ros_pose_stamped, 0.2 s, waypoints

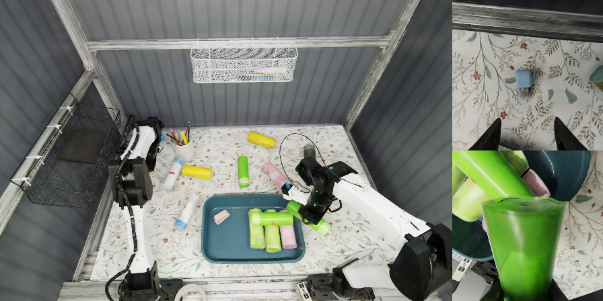R 189 -219 139, -5 2 -100, 73 -68 -5, 34. L 455 401 87, -4 43 -90, 100 10 0, 56. Camera -123 50 893, 63 0 -78, -2 -100 -2
right_pose: {position: {x: 0.1893, y: -0.2191, z: 0.1387}, orientation: {x: -0.917, y: -0.398, z: 0.020, w: 0.019}}
right_gripper: {position: 0.0336}
left_pose: {position: {x: 0.4554, y: 0.4008, z: 0.0865}, orientation: {x: -0.656, y: -0.722, z: -0.150, w: 0.162}}
left_gripper: {position: 0.0556}

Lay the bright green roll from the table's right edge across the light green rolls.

right_pose: {position: {x: 0.1842, y: -0.1840, z: 0.1415}, orientation: {x: -0.871, y: -0.492, z: 0.003, w: 0.013}}
right_gripper: {position: 0.0219}
left_pose: {position: {x: 0.4544, y: 0.4106, z: 0.0784}, orientation: {x: -0.646, y: -0.728, z: -0.155, w: 0.170}}
left_gripper: {position: 0.0542}
